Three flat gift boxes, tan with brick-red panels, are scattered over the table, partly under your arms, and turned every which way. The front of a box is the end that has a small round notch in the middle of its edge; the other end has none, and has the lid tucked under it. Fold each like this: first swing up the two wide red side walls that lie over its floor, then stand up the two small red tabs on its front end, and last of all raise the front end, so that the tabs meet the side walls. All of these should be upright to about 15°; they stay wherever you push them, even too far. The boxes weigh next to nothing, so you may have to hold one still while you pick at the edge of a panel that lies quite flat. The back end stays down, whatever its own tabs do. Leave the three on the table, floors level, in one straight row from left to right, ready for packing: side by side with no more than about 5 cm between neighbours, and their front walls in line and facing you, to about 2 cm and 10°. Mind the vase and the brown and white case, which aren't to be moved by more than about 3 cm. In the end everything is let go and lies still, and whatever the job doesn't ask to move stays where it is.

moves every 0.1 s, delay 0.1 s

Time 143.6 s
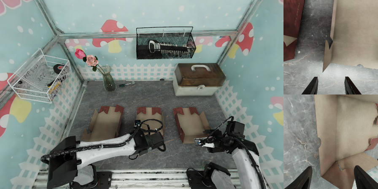C552 R595681306488589543494456589068 L496678301487590542599510510042

L502498501
L502498501
L502498500
L501498501
L501499501
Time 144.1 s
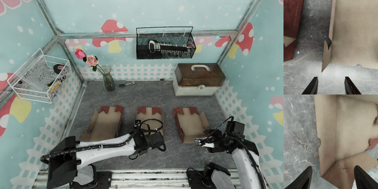C552 R595681306487589543494456589068 L496677301488590542599509510042

hold
hold
R501503501493500499500 L494501512500505500500
R502505503487499499500 L487503524500511500500
R504516507488500499500 L485519521500510500500
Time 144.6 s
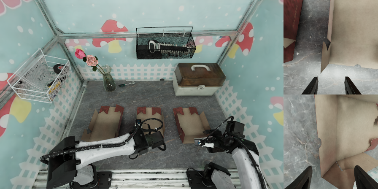C552 R595682306486591539494460592068 L496676305490589544599508507042

R505523512494501498500 L488537510499508501500
R505521510499502497500 L497540500498506502500
R504519510501502497500 L502540498498504500500
R504516511502502497500 L503541499498502500500
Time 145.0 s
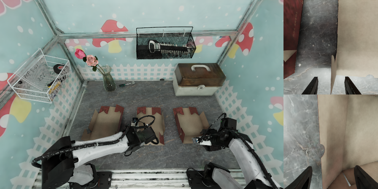C552 R595690308485594531494467594068 L491684308491589545600509502042

R504514510501501497500 L501535498
R503512509 L500525497497501501500
R504506507 L501515497
R503504505 L499512496
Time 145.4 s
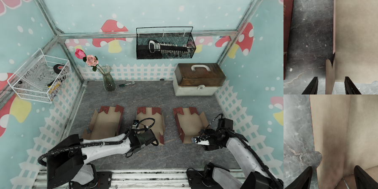C552 R595694310486594532493467594068 L492690308492589546600508501042

R503501502 L502513495497501501500
R502502500 L506513494496501502500
R502502499 L504512494496500502500
R501502499 L503508495497500501500
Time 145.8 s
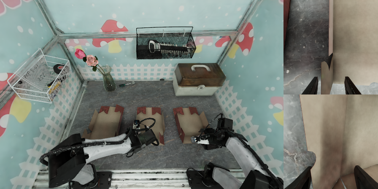C552 R596694311487593534493465594069 L493691308492589545600509500042

R501502499 L503504497498500499475
L503503497498499499475
L503503497498499499486
L502503497
